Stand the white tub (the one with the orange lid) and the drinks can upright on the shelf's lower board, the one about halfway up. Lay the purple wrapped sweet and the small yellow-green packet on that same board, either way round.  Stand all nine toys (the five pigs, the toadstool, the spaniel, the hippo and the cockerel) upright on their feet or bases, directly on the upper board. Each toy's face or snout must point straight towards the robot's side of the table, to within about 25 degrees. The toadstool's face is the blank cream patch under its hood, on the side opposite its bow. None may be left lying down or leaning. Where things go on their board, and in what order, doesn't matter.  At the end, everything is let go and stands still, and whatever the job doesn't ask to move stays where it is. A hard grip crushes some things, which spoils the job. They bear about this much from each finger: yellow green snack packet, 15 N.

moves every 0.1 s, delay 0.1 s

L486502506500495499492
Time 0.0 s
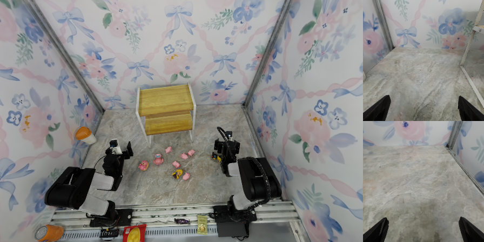C551 R562706373520539590598494480091 L401696363485516598599505514092

L472505512499489499492
L474503512500490499500
L470499514502488498500
L466498514503486497500
L457500517503483497500
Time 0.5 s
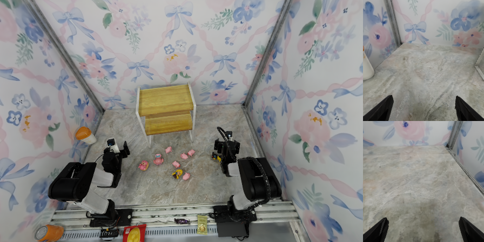C551 R562706373520539590598494480091 L393700366476519595597505524084

L454499516504482497500
L453499514505482497500
L453499513506482497500
L467497509506487498500
L467496509506487498500
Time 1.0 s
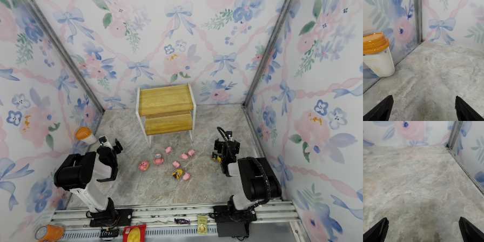C551 R562706373520539590598494480091 L376704370456521588590503544084

L463497509507485498500
L456498511508483498500
L453504509507481498500
L456505507507482498500
L460505505507483498500
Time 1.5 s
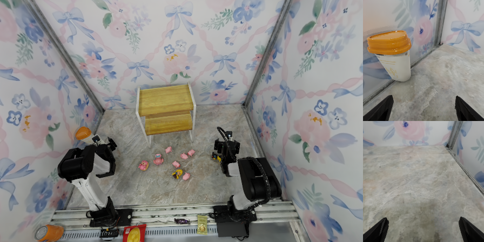C551 R562706373520539590598494480091 L362707374442519579580499560084

L468503503506486499500
L474502502506488499500
L478502501505490500500
L480502501505491500500
L482502500504492500500
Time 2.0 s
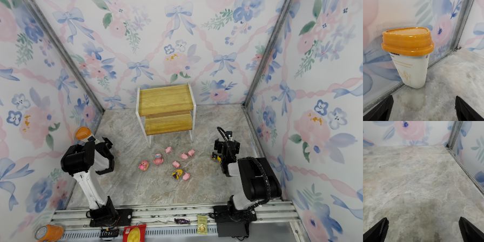C551 R562706373520539590598494480091 L352711375431517570571496570084

L484500500504493500500
L486499500504494500500
L486500500503494500500
L487501500503494500500
L487502500503495500500
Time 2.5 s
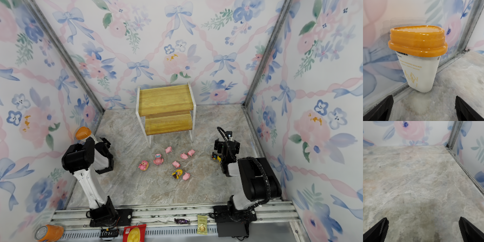C551 R562706373520539590598494480091 L348713375427517567567495574084

L490501499503496500500
L492499499502496500500
L495497500503497501500
L495497500503497501500
L496497500502498501500
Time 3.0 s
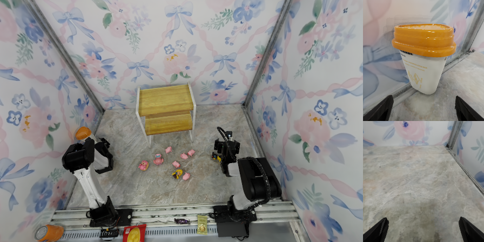C551 R562706373520539590598494480091 L346714374426517565565494576084

L496497500
L497497500
L497498500
L498500500
hold
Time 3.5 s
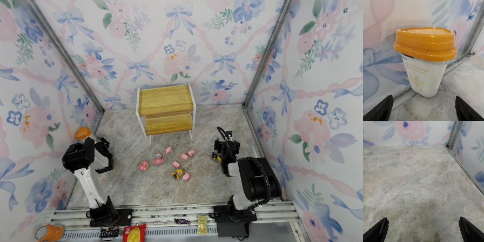C551 R562706373520539590598494480091 L345713375425515564564494577084

hold
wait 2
L496501507500497500500
L491502514500494500500
L484504518499494500500
L483509516497495499500
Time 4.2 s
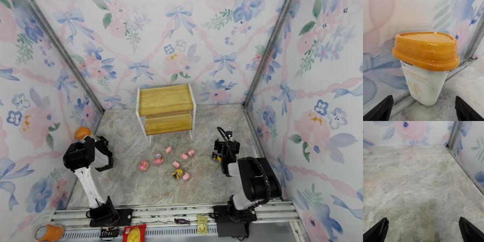C551 R562706373520539590598494480091 L342712378422512562561492579084

L487512508495497499500
L487514505495498498500
L489513505495500498500
L490512507496500499500
L493510508496501499500
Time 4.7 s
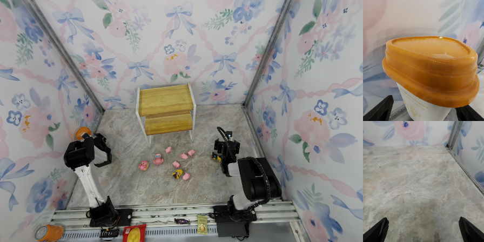C551 R562706373520539590598494480091 L336713382419511558557492582084

L497510506496502498500
L498509506496503498500
L497509506496503498500
L496509508496502499500
L496510508496502499500
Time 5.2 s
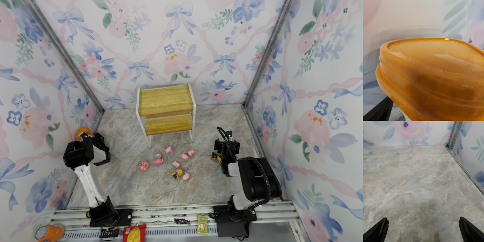C551 R562706373520539590598494480091 L333713383418512557556492582084

L499510507496503499500
L501509504496503498500
L502508503496503499500
L503507503496502499500
L503507503497502499500
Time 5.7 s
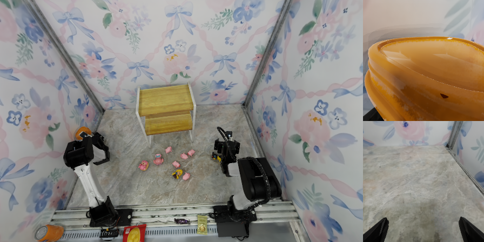C551 R562706373520539590598494480091 L331714385419512557556492582084

L503507502497502499500
L503506502497502499500
L502505501498502499500
L502503501
hold
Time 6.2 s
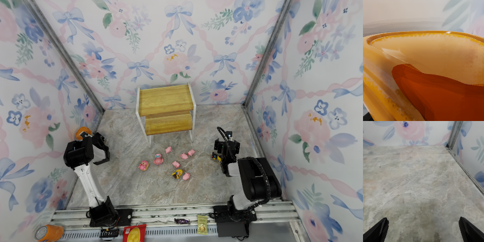C551 R562706373520539590598494480091 L332715385420514558558493582084

hold
hold
L500500499500500500494
L500500499500500500494
L500500499500500500488
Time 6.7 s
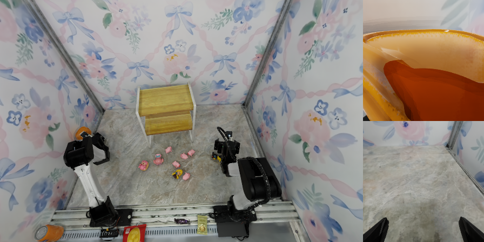C551 R562706373520539590598494480091 L332716385420515558558493581080

L500500499500500500488
L500500499500500500488
L500500499500500500488
L500500499500500500488
L500500499500500500494
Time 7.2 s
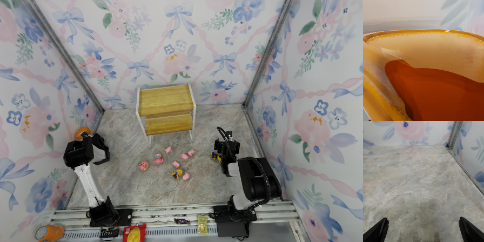C551 R562706373520539590598494480091 L332716385420515558558493581067

L500500499500500500494
L500500499500500500494
L500500499500500500504
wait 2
L501493500500499501500
L501487500501499501500
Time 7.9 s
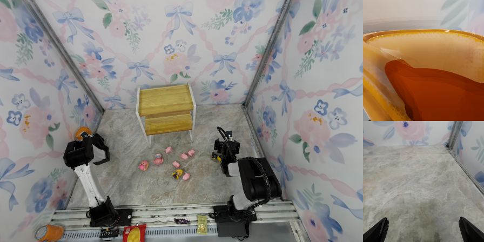C551 R562706373520539590598494480091 L332716385420515559558494581067

L502480501502500501500
L503474501503500501500
L505469502503500502500
L506463504504500502500
L514459504502499502500
L524458503499498501500
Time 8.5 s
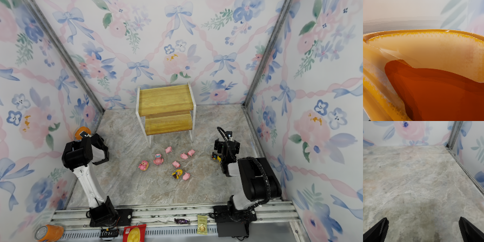C551 R562706373520539590598494480091 L333713384420517558558495581067

L535460499494497501500
L539463494491496502500
L536469488489495502500
L532473481487493503500
L531475476485493504500
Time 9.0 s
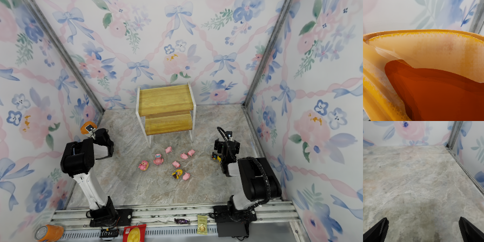C551 R562706373520539590598494480091 L348703385421522558560504580067

L531474473485493505500
L522478478489494505500
L520477476491494505500
L522478473491495506500
L527474469490495507500
